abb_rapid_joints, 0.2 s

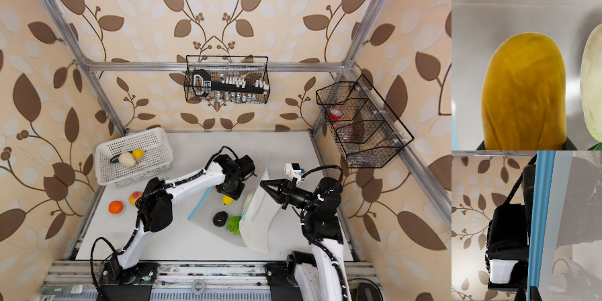R joints -9 38 33 -1 -73 84, 208 -176 314, 44 90 -3, -1 -3 -100, 3. L joints -55 131 119 -73 -5 -29, 285 -72 98, 14 -4 -99, -45 -89 -3, 44. Camera -114 -57 882, 63 1 -78, 0 -100 -1
T_ROB_R: MoveAbsJ [-8.8,38.4,33.3,-0.7,-72.6,84.2], vmax, fine, tool0;
T_ROB_R: g_MoveTo 3.3;
T_ROB_L: MoveAbsJ [-54.9,130.8,119.4,-72.7,-5.1,-28.6], vmax, fine, tool0;
T_ROB_L: g_MoveTo 44.1;

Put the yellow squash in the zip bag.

T_ROB_R: g_MoveTo 0.8;
T_ROB_L: MoveAbsJ [-55.4,132.0,114.7,-65.7,-3.5,-29.3], vmax, fine, tool0;
T_ROB_L: g_MoveTo 39.7;
